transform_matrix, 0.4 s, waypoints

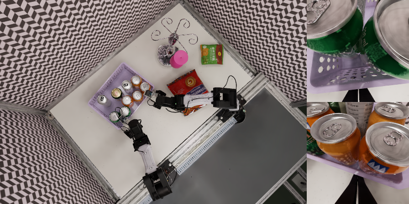R 386 37 52, 70 34 -63, 45 -89 2, 0. L 353 240 43, 65 6 -76, 6 -100 -3, 0. Camera 210 164 1382, 10 -9 -99, -66 -75 0
right matrix: 0.560 0.450 0.695 0.386 0.298 -0.893 0.338 0.037 0.773 0.017 -0.634 0.052; gripper: 0.000
left matrix: 0.761 0.065 0.646 0.353 0.031 -0.997 0.064 0.240 0.648 -0.028 -0.761 0.043; gripper: 0.000

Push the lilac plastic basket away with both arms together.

right matrix: 0.559 0.463 0.688 0.382 0.298 -0.886 0.355 0.041 0.774 0.007 -0.633 0.053
left matrix: 0.707 0.067 0.704 0.366 0.045 -0.998 0.050 0.237 0.706 -0.004 -0.709 0.057
